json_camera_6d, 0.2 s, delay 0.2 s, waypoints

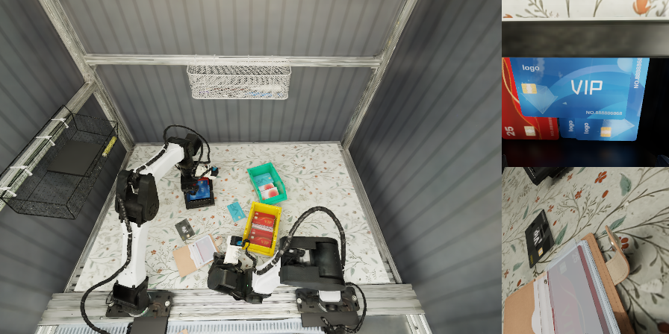R -125 322 815, -52 -22 83, 76 33 56, 0. L -250 73 975, -2 61 79, 14 79 -60, 95. Camera 871, 0 -64 -77
{"right": {"position": [-0.125, 0.322, 0.815], "rotation": [0.396, -0.918, -0.001, 0.760, 0.327, 0.562], "gripper": 0.000}, "left": {"position": [-0.250, 0.073, 0.975], "rotation": [0.990, -0.098, 0.105, 0.141, 0.789, -0.598], "gripper": 0.095}}

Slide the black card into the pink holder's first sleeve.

{"right": {"position": [-0.125, 0.322, 0.815], "rotation": [0.398, -0.917, -0.004, 0.757, 0.326, 0.566], "gripper": 0.000}, "left": {"position": [-0.255, 0.079, 0.901], "rotation": [0.969, -0.178, 0.171, 0.242, 0.820, -0.519], "gripper": 0.096}}
